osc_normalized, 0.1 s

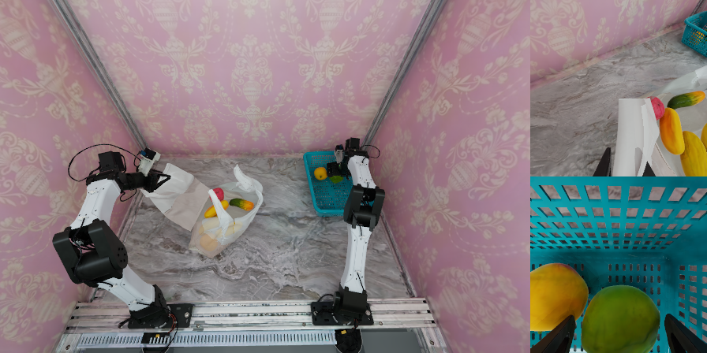R 583 -405 54, 43 2 -90, 4 -100 0, 82. L 435 335 220, 62 -56 -55, -61 -78 12, 18. Camera -110 -45 880, 63 -1 -77, -1 -100 0

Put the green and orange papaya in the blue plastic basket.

[-0.034, 0.009, 0.075, 0.004, 0.007, 0.008, -0.75, 0.000, 0.000, 0.000, 0.000, 0.000, 0.000, 0.70]
